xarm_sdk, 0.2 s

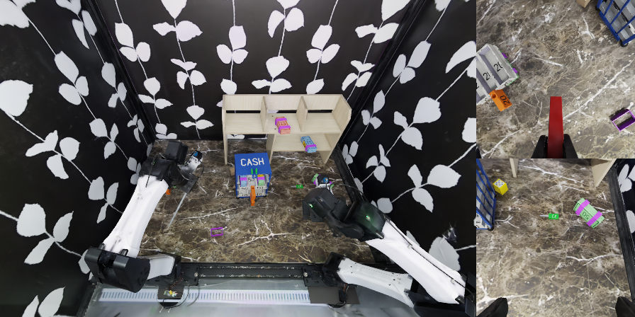R 188 -237 246, 67 -13 -73, -1 -99 17, 93. L 281 248 235, 41 -8 -91, -48 -87 -14, 12. Camera -134 55 883, 64 0 -77, 1 -100 1
right.set_servo_cartesian([188.3, -237.4, 246.0, 167.1, -41.6, 8.3])
right.set_gripper_position(850)
left.set_servo_cartesian([280.9, 247.5, 234.8, -171.2, -23.5, -32.4])
left.set_gripper_position(106)

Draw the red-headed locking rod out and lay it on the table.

right.set_servo_cartesian([188.4, -237.6, 246.1, 167.0, -41.7, 8.3])
left.set_servo_cartesian([277.6, 269.8, 211.4, -171.9, -17.8, -36.7])
left.set_gripper_position(0)
